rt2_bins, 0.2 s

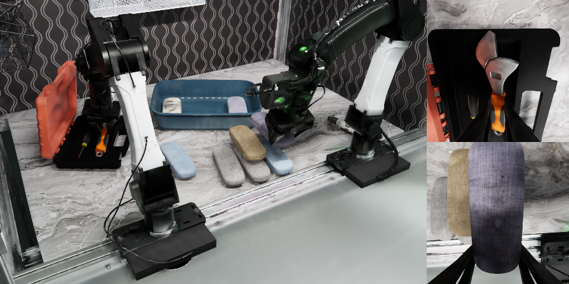R 78 -80 101, 31 -3 -95, -7 -100 0, 60. L 435 298 40, 24 -2 -97, -45 -89 -9, 22. Camera -608 517 667, 73 -41 -55, -48 -87 1

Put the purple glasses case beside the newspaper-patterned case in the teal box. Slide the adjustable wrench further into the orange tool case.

0 138 127 142 126 129 128 202 124 133 126 133 137 126 255
